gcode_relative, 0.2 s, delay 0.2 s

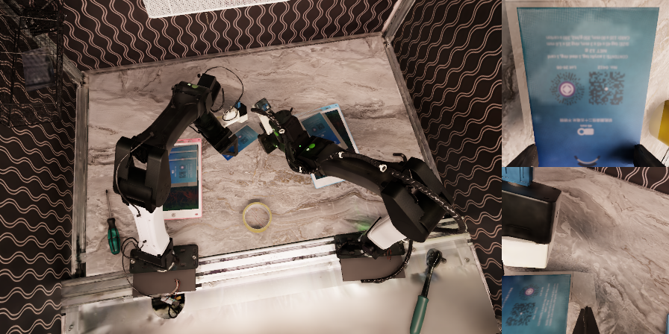R 361 -12 116, 67 42 -61, 55 -84 2, 0. L 317 97 80, -24 -38 -89, -73 -53 43, 75. Camera -25 36 918, 31 -1 -95, -7 -100 -2

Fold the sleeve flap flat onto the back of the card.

T1 G91 G1 X-0.2 Y-0.2 Z-0.7 A0.0 B-0.1 C-0.2 S0.0
T2 G91 G1 X0.0 Y0.0 Z0.0 A0.0 B0.0 C0.0 S61.8
